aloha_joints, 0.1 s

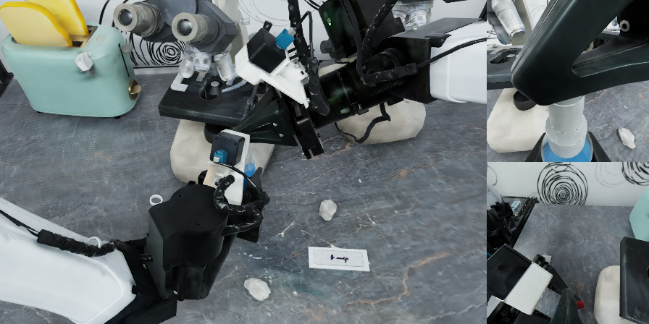R joints 26 93 70 -27 -57 -45, 284 -3 217, -5 91 -42, 100 6 1, 0. L joints -62 99 31 57 -39 -5, 289 -5 136, 92 -37 -16, -38 -93 -2, 34. Camera -59 3 553, 66 -1 -75, -4 -100 -2
[-1.076, 1.728, 0.542, 0.988, -0.681, -0.094, 0.36, 0.448, 1.621, 1.218, -0.479, -0.992, -0.792, 0.00]

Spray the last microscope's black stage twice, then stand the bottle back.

[-1.073, 1.729, 0.540, 1.017, -0.666, -0.088, 0.00, 0.443, 1.627, 1.217, -0.505, -0.973, -0.793, 0.00]
